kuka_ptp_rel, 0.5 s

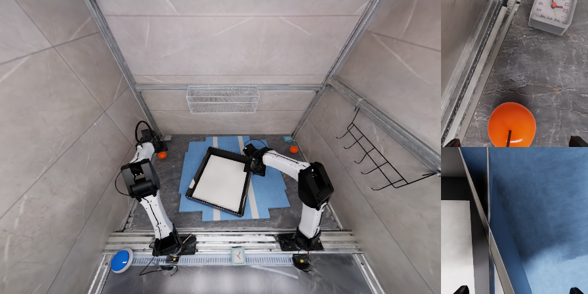R joints 29 114 85 -53 10 46, 365 -137 56, 18 -10 -98, -32 -95 3, 77. L joints 21 127 104 -32 2 1, 540 500 97, 55 19 -82, 33 -94 1, 79. Camera -42 90 799, 64 -2 -77, -3 -100 0

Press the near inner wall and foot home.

R: PTP_REL {A1 0.94, A2 1.52, A3 2.02, A4 -0.93, A5 0.30, A6 1.22}
R: GRIP(18.1)
L: GRIP(79.5)
